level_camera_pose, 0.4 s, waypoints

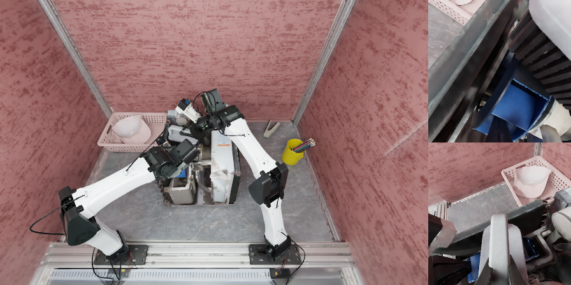R -125 570 505, -83 55 13, 29 23 93, 15. L -151 659 421, -10 77 63, 85 -27 46, 0. Camera 885, 0 79 62, 100 0 0
R469643376417555513529523593015 L462665355490577563585473546000

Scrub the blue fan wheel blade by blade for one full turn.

R474644375418557511530525592000 L463666357489576564584473547000
